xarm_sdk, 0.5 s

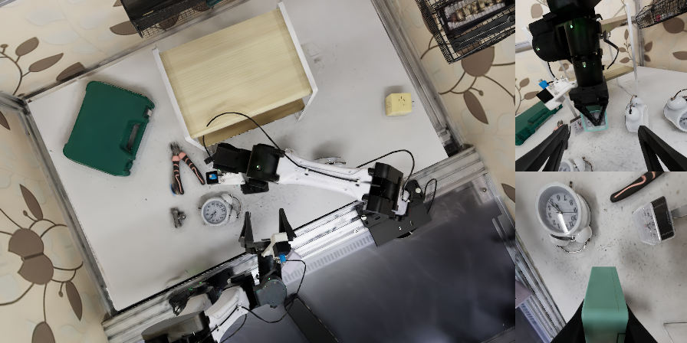R 244 40 112, -5 17 -98, 94 -31 -10, 30. L 140 46 173, 94 -35 -3, -34 -89 -29, 86. Camera 203 41 1104, 5 -3 -100, -43 -90 0
right.set_servo_cartesian([243.5, 40.4, 112.1, -174.1, -8.3, 70.8])
right.set_gripper_position(268)
left.set_servo_cartesian([139.8, 46.2, 173.1, -95.8, -73.1, -104.9])
left.set_gripper_position(777)

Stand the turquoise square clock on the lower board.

right.set_servo_cartesian([225.2, 24.6, 147.5, -169.3, -13.4, 70.2])
right.set_gripper_position(0)
left.set_servo_cartesian([142.4, 47.6, 173.5, -95.2, -73.1, -104.4])
left.set_gripper_position(779)
